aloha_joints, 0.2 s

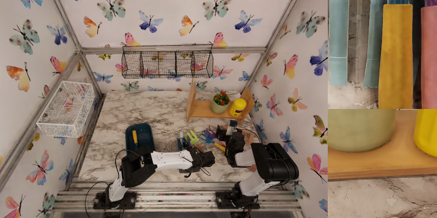R joints 1 93 15 62 8 0, 371 -322 96, 95 -13 -28, -13 -99 3, 93. L joints -73 118 87 -55 -14 -78, 155 -66 47, 25 1 -97, 7 -100 1, 41. Camera -108 55 894, 62 0 -79, 0 -100 -1
[-1.275, 2.065, 1.519, -0.962, -0.243, -1.357, 0.44, 0.012, 1.629, 0.268, 1.090, 0.132, -0.001, 1.00]

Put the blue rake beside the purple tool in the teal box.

[-1.269, 2.071, 1.513, -0.951, -0.244, -1.354, 0.44, 0.012, 1.629, 0.268, 1.090, 0.132, -0.001, 1.00]
